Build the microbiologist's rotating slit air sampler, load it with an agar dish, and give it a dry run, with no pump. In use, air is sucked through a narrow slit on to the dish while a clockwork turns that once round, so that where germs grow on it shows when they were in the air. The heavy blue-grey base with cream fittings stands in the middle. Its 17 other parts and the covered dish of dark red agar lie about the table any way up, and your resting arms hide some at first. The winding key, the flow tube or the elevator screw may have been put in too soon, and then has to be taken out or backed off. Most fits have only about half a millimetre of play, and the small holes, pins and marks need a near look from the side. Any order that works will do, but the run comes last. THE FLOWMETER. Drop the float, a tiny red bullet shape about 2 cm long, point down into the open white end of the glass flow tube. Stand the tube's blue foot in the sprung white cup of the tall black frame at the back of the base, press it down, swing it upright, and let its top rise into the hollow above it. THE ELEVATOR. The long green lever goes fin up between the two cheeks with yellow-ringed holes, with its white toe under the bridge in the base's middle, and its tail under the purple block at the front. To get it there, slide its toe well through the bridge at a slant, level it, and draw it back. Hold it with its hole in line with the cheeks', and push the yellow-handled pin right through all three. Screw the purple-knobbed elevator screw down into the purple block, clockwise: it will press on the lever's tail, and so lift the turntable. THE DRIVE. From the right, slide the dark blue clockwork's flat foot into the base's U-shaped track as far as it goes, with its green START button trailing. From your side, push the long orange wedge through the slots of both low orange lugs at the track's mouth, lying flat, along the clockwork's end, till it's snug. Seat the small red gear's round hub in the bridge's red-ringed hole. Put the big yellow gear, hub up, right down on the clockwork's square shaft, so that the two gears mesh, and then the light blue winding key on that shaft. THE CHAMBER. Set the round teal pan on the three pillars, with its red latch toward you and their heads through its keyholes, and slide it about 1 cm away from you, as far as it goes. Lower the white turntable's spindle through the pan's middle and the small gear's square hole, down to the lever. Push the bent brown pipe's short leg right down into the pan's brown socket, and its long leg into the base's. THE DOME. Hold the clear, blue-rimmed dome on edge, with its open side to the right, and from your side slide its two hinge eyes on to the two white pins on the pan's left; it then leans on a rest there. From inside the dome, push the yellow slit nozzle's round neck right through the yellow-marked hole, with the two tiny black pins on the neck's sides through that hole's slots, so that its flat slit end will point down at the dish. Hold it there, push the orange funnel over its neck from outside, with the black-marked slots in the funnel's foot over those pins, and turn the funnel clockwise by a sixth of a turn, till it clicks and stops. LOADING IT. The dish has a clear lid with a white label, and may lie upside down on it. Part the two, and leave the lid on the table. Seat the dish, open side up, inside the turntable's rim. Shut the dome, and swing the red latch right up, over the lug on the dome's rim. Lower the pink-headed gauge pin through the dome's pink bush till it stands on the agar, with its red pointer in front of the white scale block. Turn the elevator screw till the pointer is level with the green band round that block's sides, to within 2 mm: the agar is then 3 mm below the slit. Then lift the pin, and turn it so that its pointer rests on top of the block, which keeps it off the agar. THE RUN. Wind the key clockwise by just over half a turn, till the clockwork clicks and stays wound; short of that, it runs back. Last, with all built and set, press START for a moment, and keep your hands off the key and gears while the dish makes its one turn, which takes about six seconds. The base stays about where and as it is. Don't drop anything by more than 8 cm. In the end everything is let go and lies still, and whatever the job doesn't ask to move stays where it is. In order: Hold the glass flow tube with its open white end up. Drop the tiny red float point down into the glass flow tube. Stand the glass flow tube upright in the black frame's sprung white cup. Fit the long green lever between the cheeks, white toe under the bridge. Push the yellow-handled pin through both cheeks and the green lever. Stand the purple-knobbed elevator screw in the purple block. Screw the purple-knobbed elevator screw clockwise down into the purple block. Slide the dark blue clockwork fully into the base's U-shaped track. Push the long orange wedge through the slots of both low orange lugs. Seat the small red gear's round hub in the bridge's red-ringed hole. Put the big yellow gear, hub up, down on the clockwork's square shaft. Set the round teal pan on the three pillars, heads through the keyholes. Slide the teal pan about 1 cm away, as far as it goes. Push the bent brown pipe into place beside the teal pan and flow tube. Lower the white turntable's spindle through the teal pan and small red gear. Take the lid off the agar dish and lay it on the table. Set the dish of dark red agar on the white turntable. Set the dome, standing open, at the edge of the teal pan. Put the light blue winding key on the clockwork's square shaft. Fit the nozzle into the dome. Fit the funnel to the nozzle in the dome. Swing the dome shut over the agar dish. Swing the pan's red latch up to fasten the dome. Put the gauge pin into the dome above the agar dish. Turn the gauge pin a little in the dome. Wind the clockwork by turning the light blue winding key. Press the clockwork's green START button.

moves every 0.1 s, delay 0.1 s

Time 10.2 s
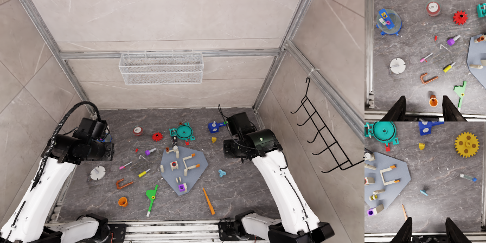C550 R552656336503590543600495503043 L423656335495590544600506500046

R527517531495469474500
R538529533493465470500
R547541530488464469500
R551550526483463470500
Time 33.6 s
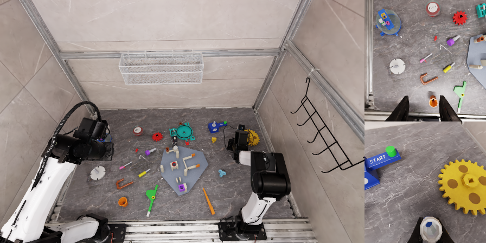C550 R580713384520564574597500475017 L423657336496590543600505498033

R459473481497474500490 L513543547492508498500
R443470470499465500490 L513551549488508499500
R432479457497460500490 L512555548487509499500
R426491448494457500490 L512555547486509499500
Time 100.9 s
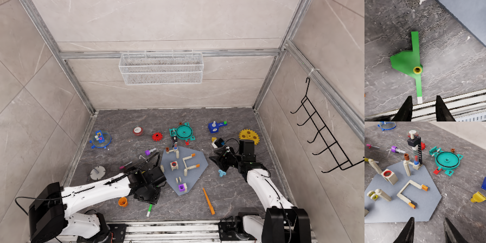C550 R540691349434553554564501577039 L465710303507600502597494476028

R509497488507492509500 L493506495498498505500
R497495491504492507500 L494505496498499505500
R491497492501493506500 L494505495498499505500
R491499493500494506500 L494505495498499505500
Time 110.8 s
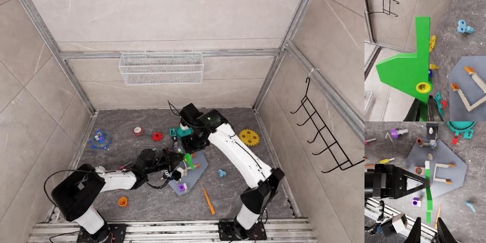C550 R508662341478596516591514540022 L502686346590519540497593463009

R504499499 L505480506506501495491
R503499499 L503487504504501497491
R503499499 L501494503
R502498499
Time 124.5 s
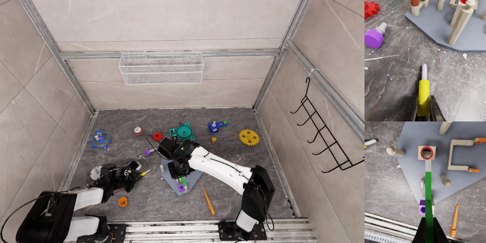C550 R498690326493599515594502533010 L446719336562561549563497423013

R501513495501504499490 L503487491496502496490
R501512496501503499490 L505488488495503495490
R502513497501503499490 L508488482494505493490
R503514498500503498490 L510489479492506492490
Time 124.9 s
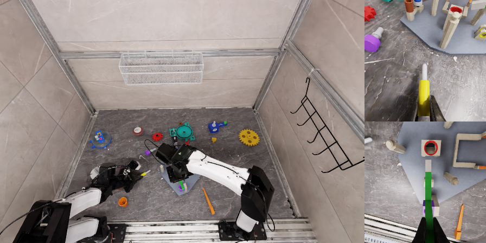C550 R496693324493599515595501532010 L447716333566560545561493421013

R505514500500503498490 L516482475489508488490
R506514502500503498490 L521475472487509484490
R506513502500502497490 L536465480489513478490
R506512502499502497490 L549459487491517474490
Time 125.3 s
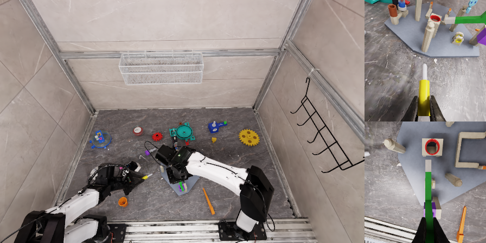C550 R496695324493599516595501532010 L451711327575556535553481418013

R505511503499502497490 L557483491486519479490
R505510503499502497490 L558506496482519485490
R505509502500502498490 L542517499485512491490
R505507502 L526515502492506494490
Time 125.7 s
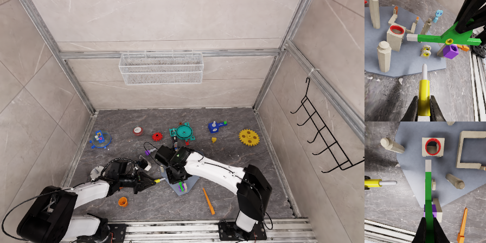C550 R496697324494599515595501532010 L468711322588547508531456416013

R506507503 L514503504499501495490
R507507502499502498490 L510501505501500496490
R507508502499502497490 L507501503
R508508502499502497490 L505503501500501498490
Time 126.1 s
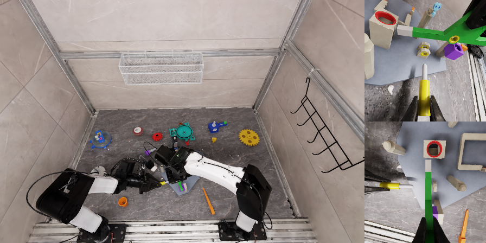C550 R495697325493599516595501532010 L473715322589545502527450417013

R507508502499502497490 L503501500
R507507503 L502500499
R507507503 L503497500
R506507503 L503497500
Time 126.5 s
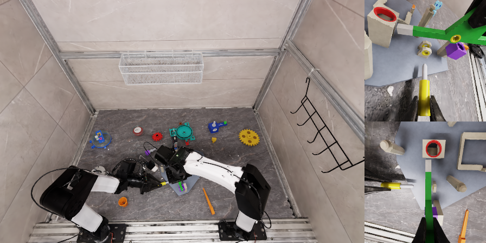C550 R495698325494599515595501531010 L473717322589545502527450418013

R506506503 L503497500
R506506503 L502497500
R506506503 L502498500
R506506503
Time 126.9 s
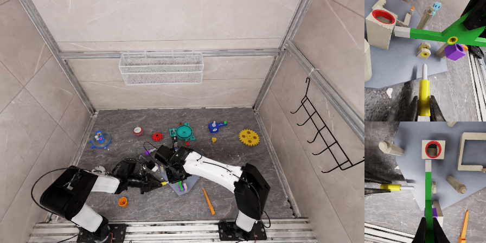C550 R495698325494599515595501531010 L473716323590544502526450417013

R506506503
R505505502
R503504501
R502503500
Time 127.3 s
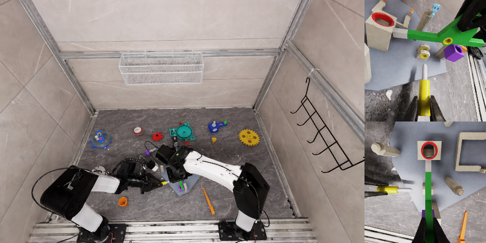C550 R496699326495599515595500530010 L474716323590544502526450417013

R502502499
R502502499
R502502499
hold
hold
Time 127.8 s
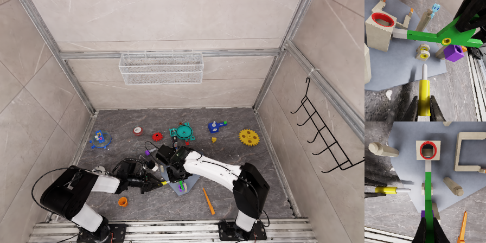C550 R496700326496599515595499530010 L474716323590544502526450417013

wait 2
R499500502
R498501505499500501490
R497502506
R496501508
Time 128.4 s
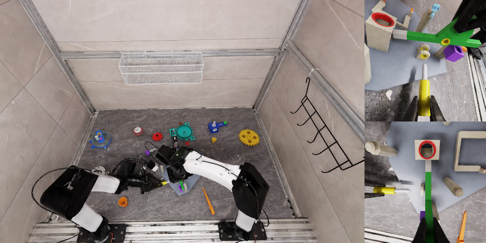C550 R497701327497599515595499530010 L474716323590544502526450417013

R494499507
R493498507
R493497509
R492497510
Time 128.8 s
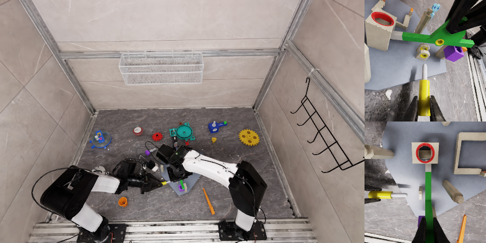C550 R497703328498599514595498530010 L474716323590544502526450417013

R492496511
R492497511
R491497513501500503490
R490498515502500503490
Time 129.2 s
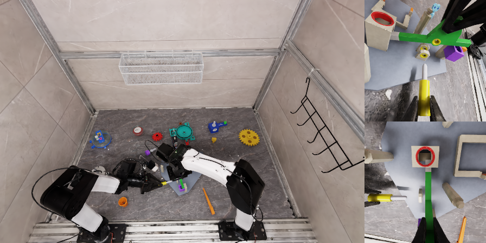C550 R497703329498599512595498531010 L474716322590544502526450417013

R490499517503501504490
R489499520503501504490
R500500500500500500490
hold
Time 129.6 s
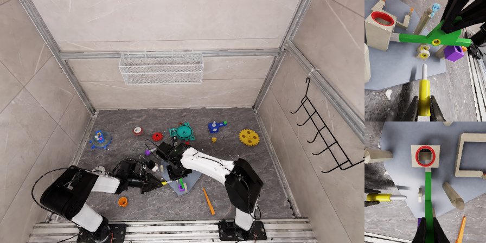C550 R497703329499600510595498531010 L474716322590544502526450417013

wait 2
R499497500502501501490
R497494499504501502490
R496492498505501504490
R495489498506501504490
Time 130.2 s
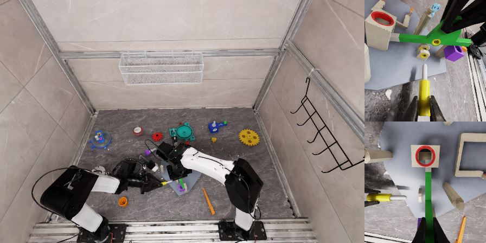C550 R497703329499599511595498531010 L474716322590544502526450417013

R496489496504501504490
R497489495502501503490
R498488493501501503490
R499488491501501503490
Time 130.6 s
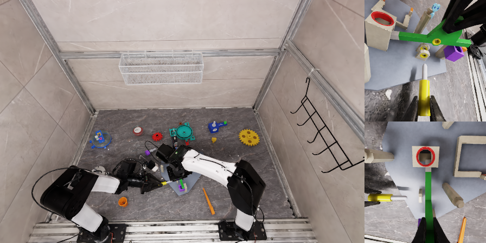C550 R497703329498599514595498531010 L474716322590544502526450417013

R499488492501501503490
R499489493500501503490
R499490495500501503490
R499490496
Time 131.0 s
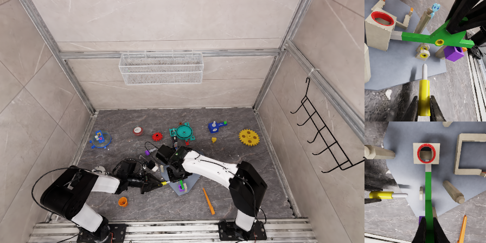C550 R497702328498599515595498530010 L474716322590544502526450417013

R499490496
R498490496
R499491496
R499494496
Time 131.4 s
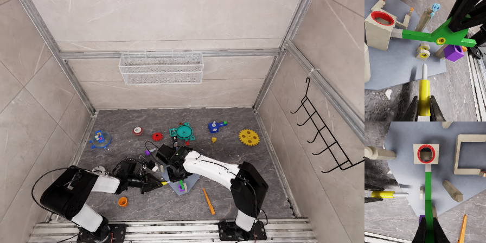C550 R497701328496599516595499530010 L474716322590544502526450417013

R499497497
R499499498
hold
R498499500
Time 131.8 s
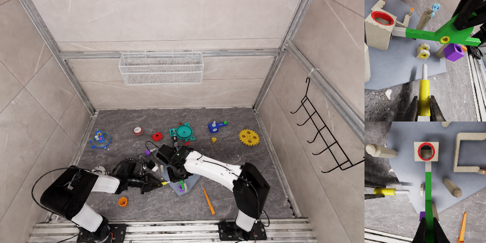C550 R497700327496599515596500530010 L474716322590544502526450417013

R498499500
R498499501
R498499501
R498499502
R498499502
hold
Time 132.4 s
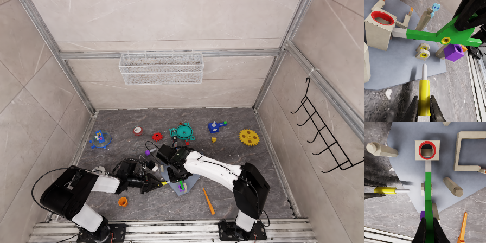C550 R497700326495599515595500530010 L474716322590544502526450417013

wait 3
R500502503
R499502505
R498503506
R498504508
R497505509
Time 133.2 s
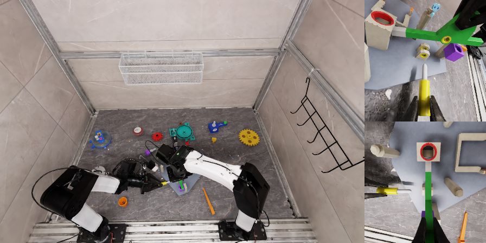C550 R496699327495599515595500530010 L474716322590544502526450417013

R497506510
R497507512
R497507513
R497508514
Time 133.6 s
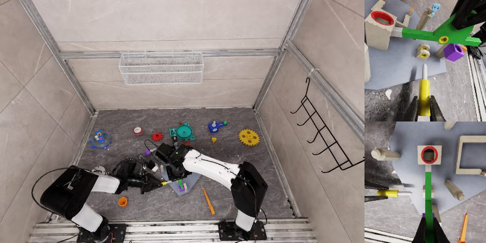C550 R495700328495599514596500530010 L474716322590544502526450417013

R496508514
R496508514
R496508514
R496508514
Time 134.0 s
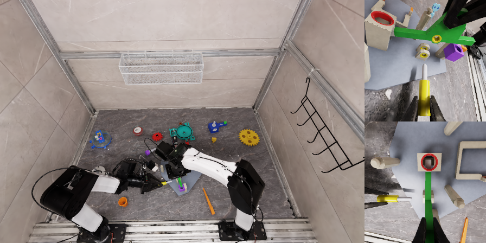C550 R495701330495599514596500529010 L474716322590544502526450417013

R497508515
R496508515
R497508515
R496508514
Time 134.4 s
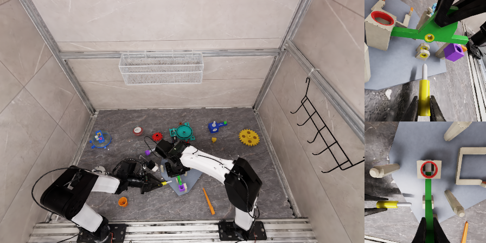C550 R494702333495599514596500529010 L474716322590544502526450417013

R496508514
R497507512
R498506510
R499505508
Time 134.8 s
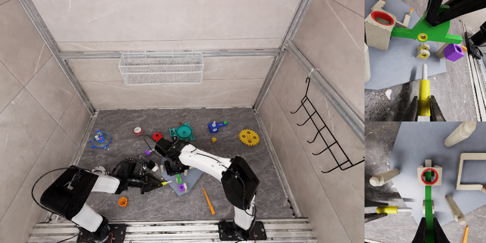C550 R493703335495599514596500530010 L474716322590544502526450417013

R499505507
R499505507
R499505507
R499504506
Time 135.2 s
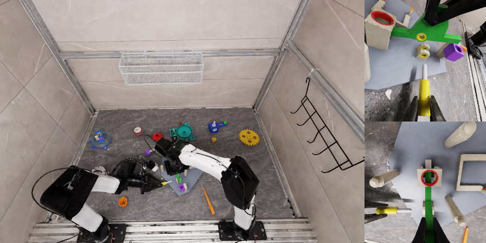C550 R493703336495599514595500530010 L474716322590544502526450417013

R500503503
R500502501
hold
hold
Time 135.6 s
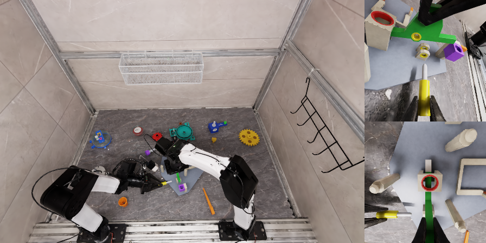C550 R493704337494599515595501530010 L474716322590544502526450417013

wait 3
R501502499502500501490
R500503498505500501490
R501505498507500502490
R502504498508501502490
R502501496509501504490
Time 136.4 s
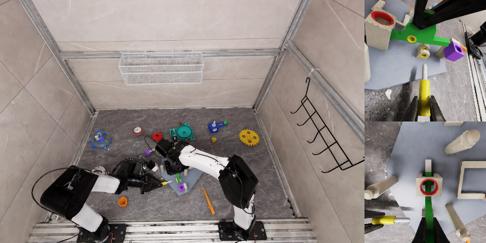C550 R493706338494598518595500530010 L474716322590544502526450417013

R502501495510501504490
R502501494510501504490
R502501493510501504490
R502499495507501503490
